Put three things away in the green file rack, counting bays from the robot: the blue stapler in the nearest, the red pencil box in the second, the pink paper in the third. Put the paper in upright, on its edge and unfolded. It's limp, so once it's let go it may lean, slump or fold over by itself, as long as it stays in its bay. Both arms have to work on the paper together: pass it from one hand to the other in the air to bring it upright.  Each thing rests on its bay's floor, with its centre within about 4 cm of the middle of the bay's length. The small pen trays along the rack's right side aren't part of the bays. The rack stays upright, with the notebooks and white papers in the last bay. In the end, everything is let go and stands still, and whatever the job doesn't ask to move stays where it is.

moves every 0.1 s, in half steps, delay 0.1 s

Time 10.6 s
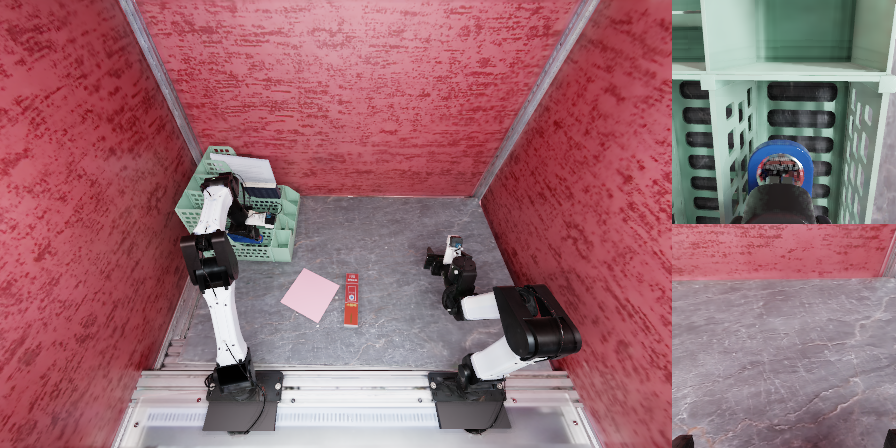C551 R595696379513529595599495488088 L428697395520598508497509400029

L503578497488500495490
L502562499491500497490
L502556499492500496490
L501548497492500496490
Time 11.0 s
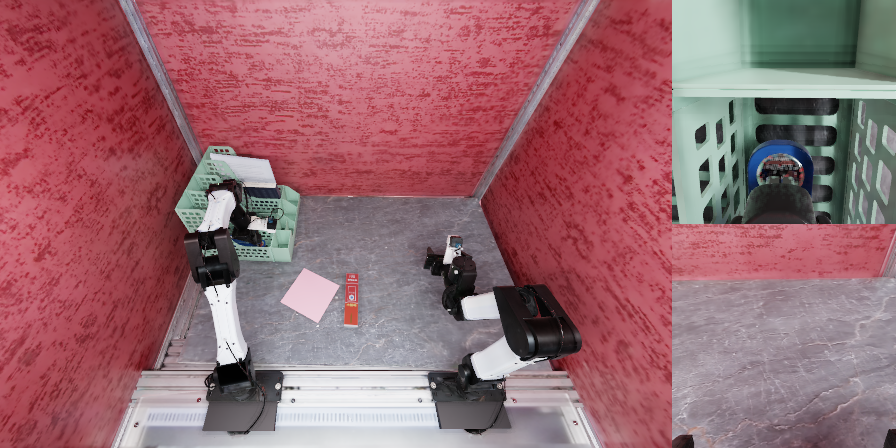C551 R595696379513529595599495488088 L428705395521598505497506400029

L503542495493500498490
L502538493491500499490
L501538491491500499490
L501538491491500499490
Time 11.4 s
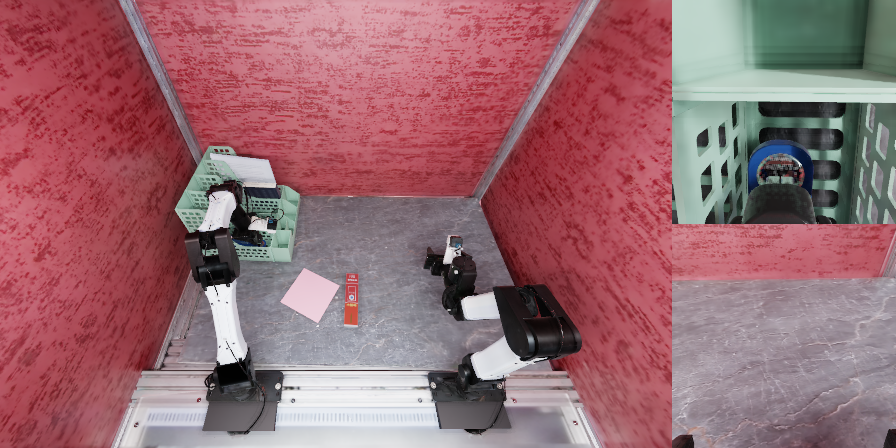C551 R595696379513529595599495488088 L428706396522598505497506400029

L501538491491500499490
L501534491491500499490
L500522494493500498490
L499508498
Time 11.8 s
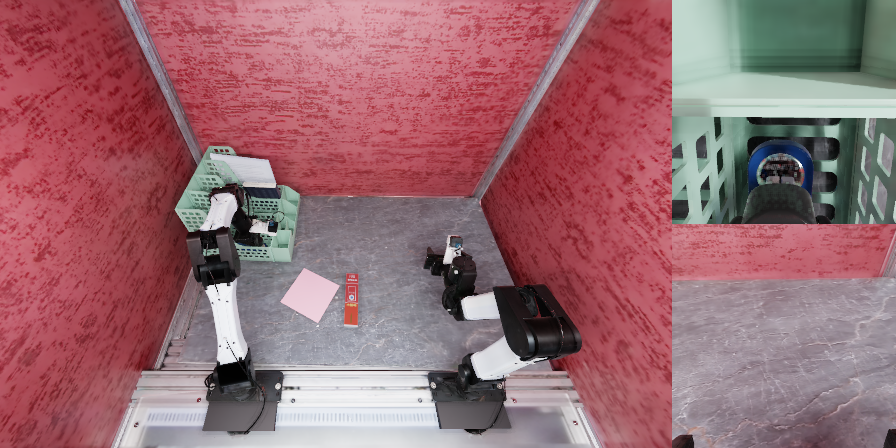C551 R595696379513529595599495488088 L428710395522597502497503400029

hold
L500494500
L500496500
L500496500
L500496500
L500496500
L500496500
L498496501
L498496501
L498496501
